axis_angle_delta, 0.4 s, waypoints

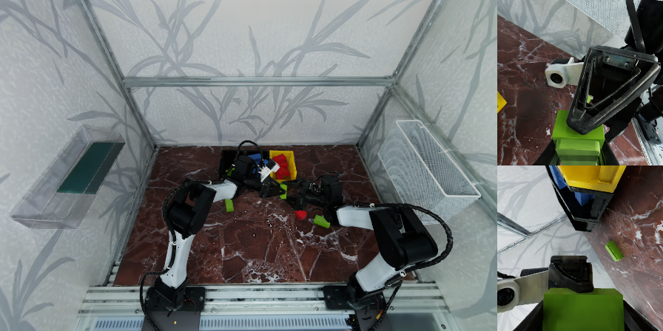R 356 -95 141, 45 85 -27, -51 0 -86, 63. L 362 -79 140, -13 -97 -22, -87 0 50, 31. Camera -122 55 884, 64 0 -77, -1 -100 0

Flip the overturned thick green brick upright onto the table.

right position: 0.0 0.0 0.0; rotation: -0.53 0.73 -0.42 0.1; gripper: 8.2
left position: 0.0 0.0 0.0; gripper: 1.9
